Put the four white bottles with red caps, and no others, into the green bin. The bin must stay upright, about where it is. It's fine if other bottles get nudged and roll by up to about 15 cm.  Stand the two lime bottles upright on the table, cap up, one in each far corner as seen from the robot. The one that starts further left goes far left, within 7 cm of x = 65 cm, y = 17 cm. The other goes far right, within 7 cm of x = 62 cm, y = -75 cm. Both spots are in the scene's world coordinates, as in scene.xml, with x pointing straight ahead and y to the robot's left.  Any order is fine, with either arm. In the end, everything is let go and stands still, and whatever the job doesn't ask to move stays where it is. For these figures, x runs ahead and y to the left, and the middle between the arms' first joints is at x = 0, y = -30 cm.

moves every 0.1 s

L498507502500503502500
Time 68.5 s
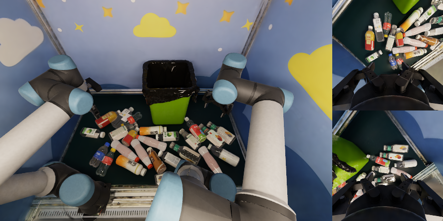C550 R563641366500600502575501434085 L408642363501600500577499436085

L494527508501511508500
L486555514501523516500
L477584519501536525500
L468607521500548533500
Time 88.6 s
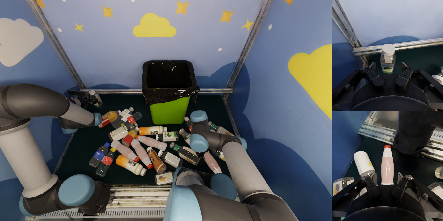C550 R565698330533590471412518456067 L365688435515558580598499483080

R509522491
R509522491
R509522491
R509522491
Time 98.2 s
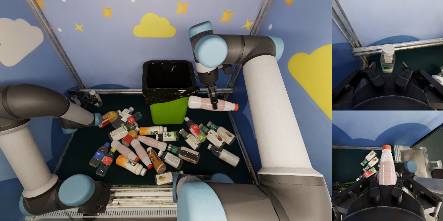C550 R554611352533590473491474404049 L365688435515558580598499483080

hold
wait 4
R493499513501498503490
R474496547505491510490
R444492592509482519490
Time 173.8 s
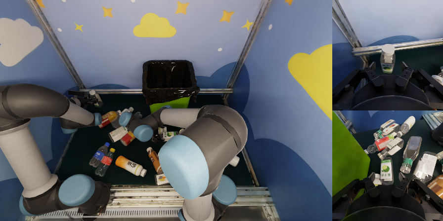C550 R500695365564575515503518402076 L365688435515558580598499483080

R516516508500508501500
R513513506500506501500
R514514505500505501500
R514515504500503501500
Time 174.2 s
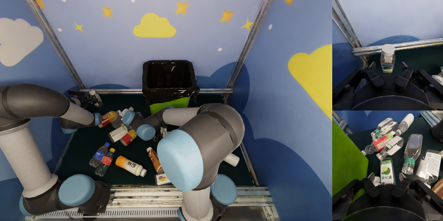C550 R503698366564576512498518402078 L365688435515558580598499483080

R516516503
R517518503
R518518503
R518518503
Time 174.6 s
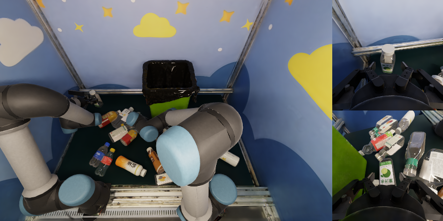C550 R506702367564576512497518402078 L365688435515558580598499483080

R518518503
R516516503
R515515503
R514514503
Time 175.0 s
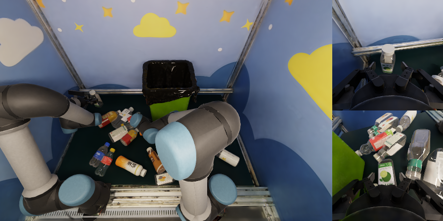C550 R510706368563576512497518402078 L365688435515558580598499483080

R512512503
R511511502
R509509502494494499489
R508508502489488498489
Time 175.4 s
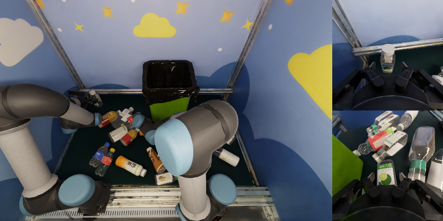C550 R512709368563576512498517401078 L365688435515558580598499483080

R507506502490488498489
R506505502492491498490
R505504501495494499460
R505504501497497499460
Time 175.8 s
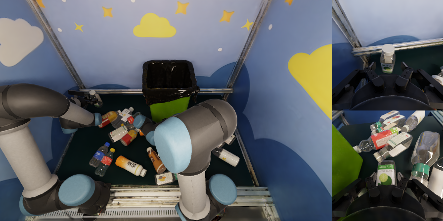C550 R513710368564576512507510401067 L365688435515558580598499483080

R504502501499499500460
R503500501499500500460
R502496501500500500460
R502493501500500500460
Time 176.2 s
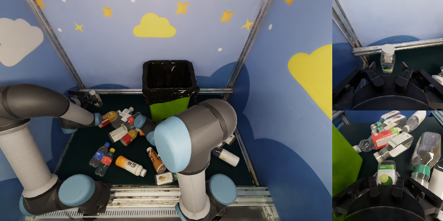C550 R514711368564576512507509401051 L365688435515558580598499483080

R502487501500500500460
R501482501500500500460
R501478501
R501475502
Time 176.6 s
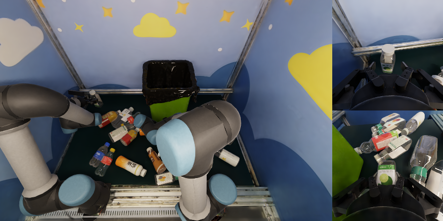C550 R514707368564576511508508401051 L365688435515558580598499483080

R500474502
R500473503
R500472503
R500473503
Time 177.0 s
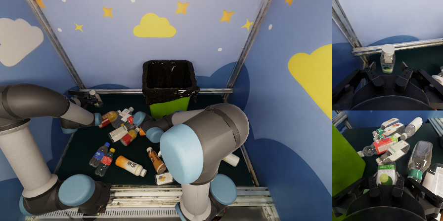C550 R514702368564576511508508401051 L365688435515558580598499483080

R500478503
R500484503
R500490503
R500493503
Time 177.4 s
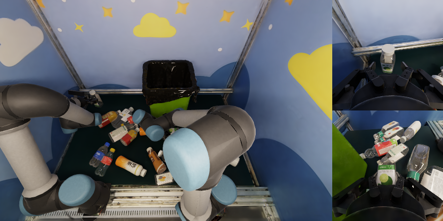C550 R514698368564576511508508401051 L365688435515558580598499483080

R500495503
R500496503
R500498502
hold
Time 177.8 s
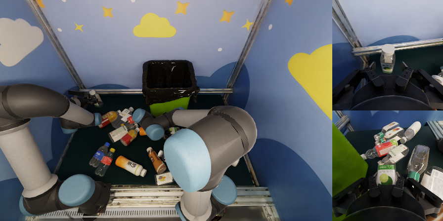C550 R514697368564576512507509401051 L365688435515558580598499483080

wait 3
R503495496499502505490
R509484490497504516490
R512472483497506528490
R512470481498505531490
